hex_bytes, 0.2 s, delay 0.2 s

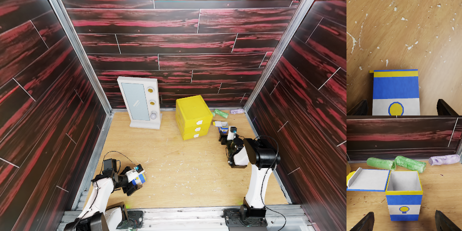R 376 815 562, 3 17 98, 100 1 -3, 68. L -197 834 251, 50 81 30, 52 -1 -85, 80. Camera 882, 1 75 66, 100 -1 0

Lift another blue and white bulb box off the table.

8008008008008008003778008048507F47FD7F3157
